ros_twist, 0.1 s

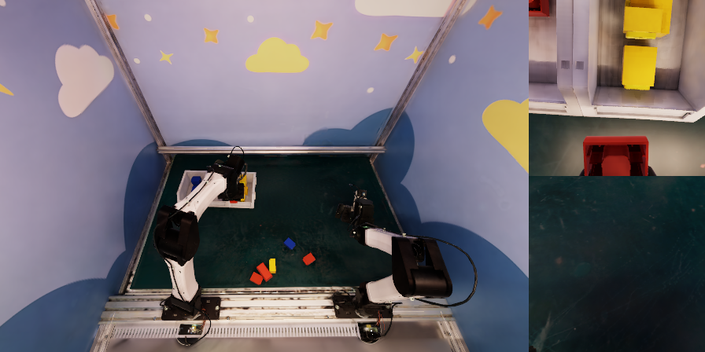R 369 -350 63, 76 -20 -62, -27 -96 -1, 97. L 397 176 128, 27 1 -96, 1 -100 -1, 31. Camera -113 48 908, 63 -1 -78, -1 -100 0

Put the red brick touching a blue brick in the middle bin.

right_twist: {linear: {x: 0.000, y: 0.000, z: 0.000}, angular: {x: 0.00, y: 0.00, z: 0.00}}
right_gripper: {position: 0.097}
left_twist: {linear: {x: 0.105, y: 0.100, z: 0.008}, angular: {x: -0.02, y: -0.02, z: -0.02}}
left_gripper: {position: 0.000}
